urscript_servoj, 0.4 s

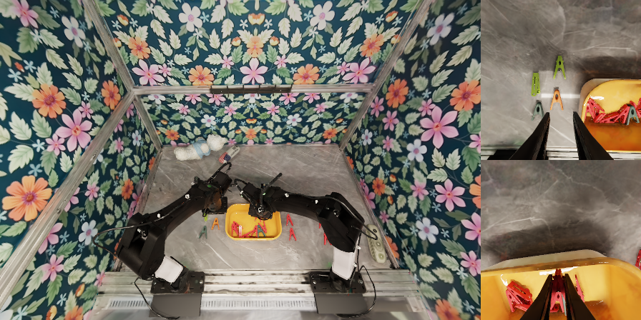R joints 51 110 74 -44 11 61, 271 -21 54, 26 3 -97, -18 -98 -7, 18. L joints -32 87 60 -53 -6 -31, 262 168 104, 19 1 -98, 2 -100 -1, 32. Camera -109 54 904, 63 1 -77, 0 -100 -1
servoj([0.8909, 1.9190, 1.2998, -0.7624, 0.1935, 1.0598]) # right
rq_move(205) # right
servoj([-0.5604, 1.5116, 1.0490, -0.9285, -0.1019, -0.5492]) # left
rq_move(167) # left

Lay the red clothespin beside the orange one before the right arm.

servoj([0.8913, 1.7452, 1.2615, -0.7654, 0.1859, 1.0619]) # right
rq_move(246) # right
rq_move(168) # left
